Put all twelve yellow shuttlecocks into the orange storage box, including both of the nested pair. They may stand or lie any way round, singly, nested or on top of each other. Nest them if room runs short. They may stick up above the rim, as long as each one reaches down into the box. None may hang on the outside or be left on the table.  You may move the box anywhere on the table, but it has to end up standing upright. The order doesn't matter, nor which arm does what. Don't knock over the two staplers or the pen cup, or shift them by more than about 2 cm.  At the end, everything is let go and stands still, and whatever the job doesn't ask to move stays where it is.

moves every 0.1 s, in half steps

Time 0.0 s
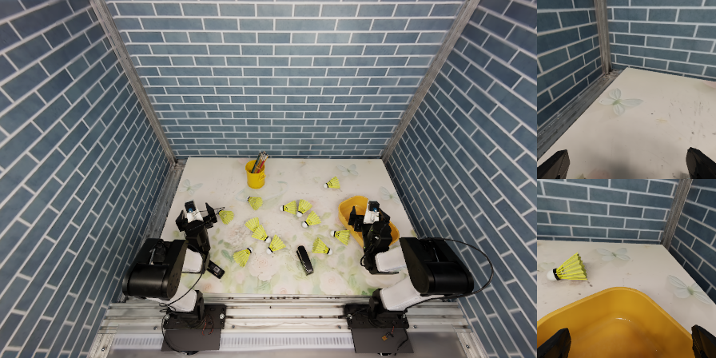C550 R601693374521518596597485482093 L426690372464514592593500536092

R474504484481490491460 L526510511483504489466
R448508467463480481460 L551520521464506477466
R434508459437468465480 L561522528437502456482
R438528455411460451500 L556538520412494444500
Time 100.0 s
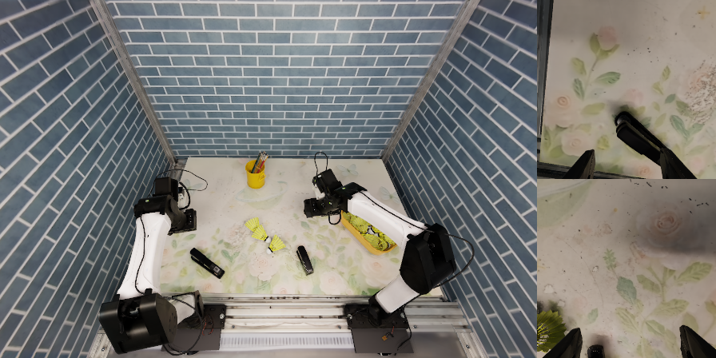C550 R546689368482592535597512520075 L428676344495595530599500517053

R326502483471444513500
R327504481471446511500
R328504477471448511500
R338524475472452509500
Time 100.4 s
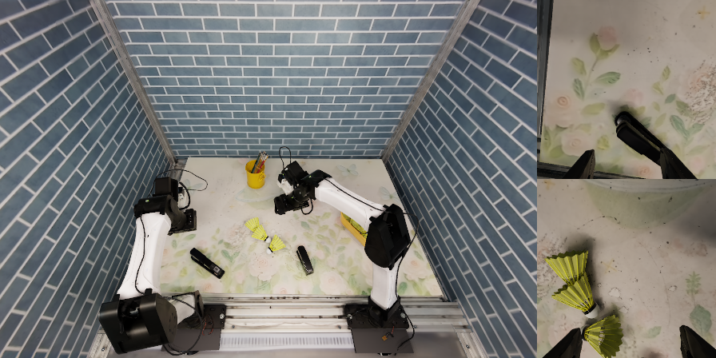C550 R513689370466593516586523545075 L428676344495595530599500517053

R351546471472456506500
R389564469476466502500
R414568471482474499500
R457546473486484497500
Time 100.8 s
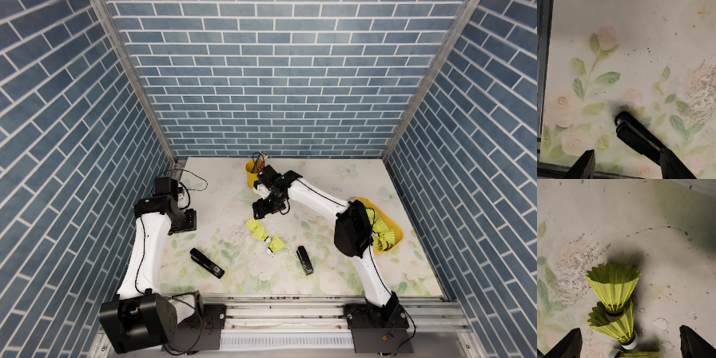C550 R494699369463593502578530555075 L428676344495595530599500517053

R478518482493490499500
R493500487494494500500
R496496490497494500500
R496496490497494500500
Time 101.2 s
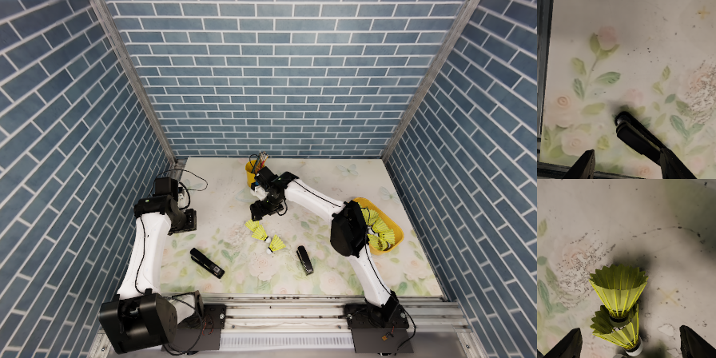C550 R493700368463593501577530556075 L428676344495595530599500517053

R497500489497494500500
R497502489497494500500
R497504492
R498504493
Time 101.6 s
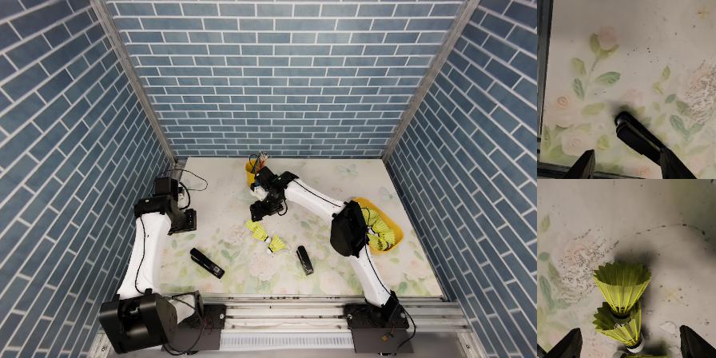C550 R493700367463593499576531557075 L428676344495595530599500517053

R498504496
R499504499
hold
hold
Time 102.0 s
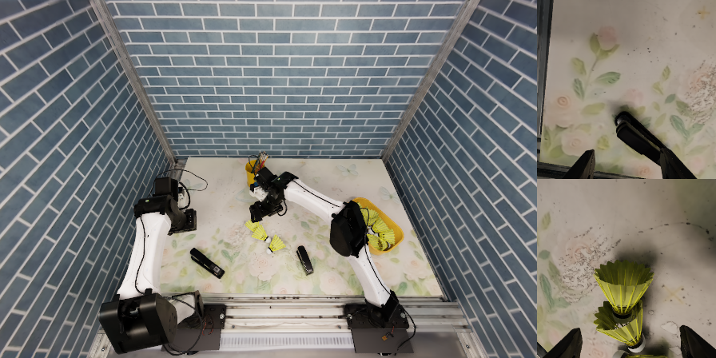C550 R492700367463593498576531558075 L428676344495595530599500517053

hold
hold
hold
R483504506507508490507
R468510511512516478507
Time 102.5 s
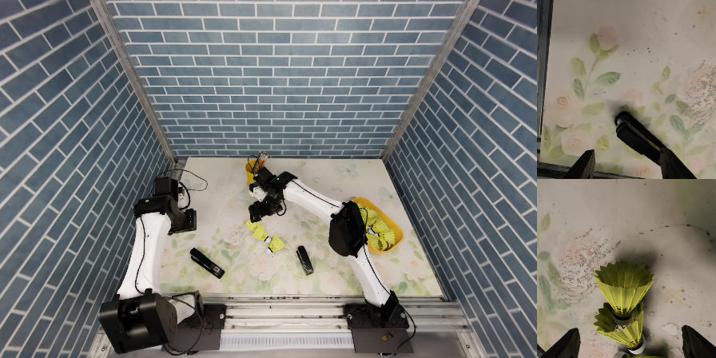C550 R490700367464593500576529558080 L428676344495595530599500517053

R465522511514518477500
R480538503509518476500
R502562504504516479500
R505574515504516484500
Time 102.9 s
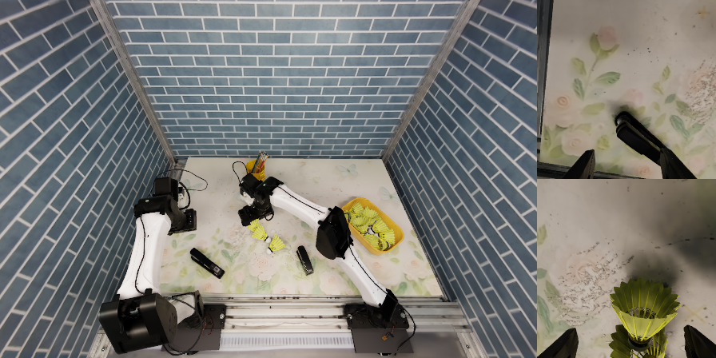C550 R484705366472596504580521556082 L428676344495595530599500517053

R503574517504514490500
R497570514506510494500
R496556510504508496500
R495542511506506497500
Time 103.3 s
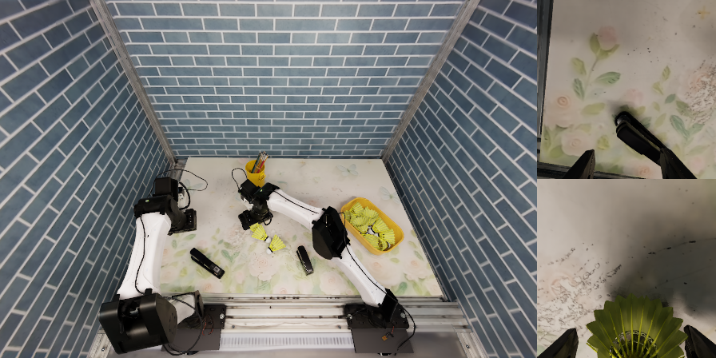C550 R484714367475597505582519554082 L428676344495595530599500517053

R497526511504506498500
R503518511504506498500
R506514508503506497500
R509514505503506497500
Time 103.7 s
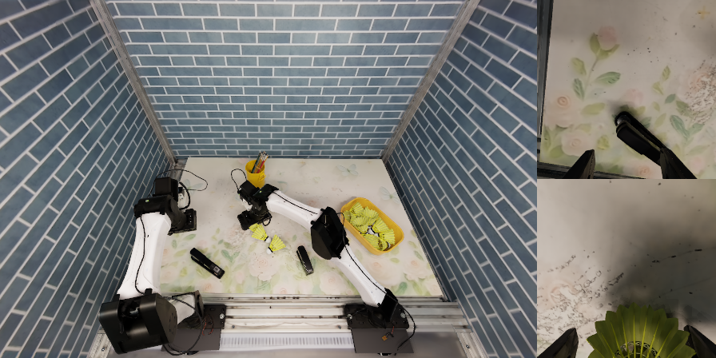C550 R482715367473596506582519555082 L428676344495595530599500517053

R509514505501506496500
R509514505501506496500
R507506507503504497500
R506504506
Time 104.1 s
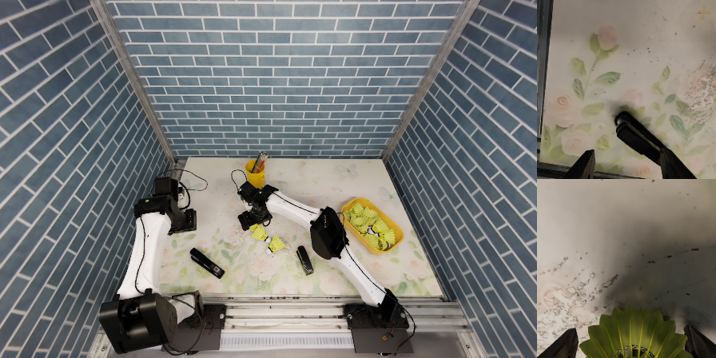C550 R483717368475597507583518553082 L428676344495595530599500517053

R504504504
hold
hold
hold
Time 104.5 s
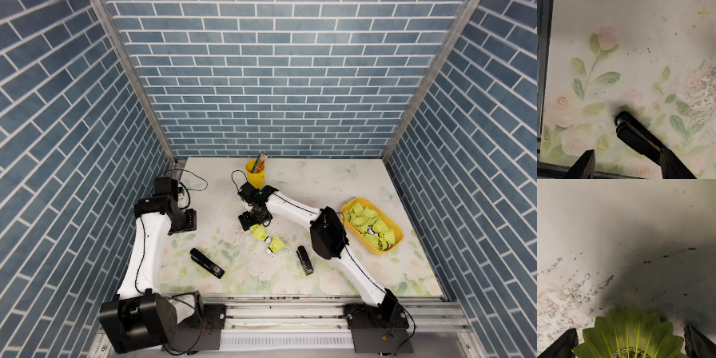C550 R483717368476597508583517553082 L428676344495595530599500517053

R501496501500500500460
R501494501500500500460
R484468531513500515460
R465442560526500531460
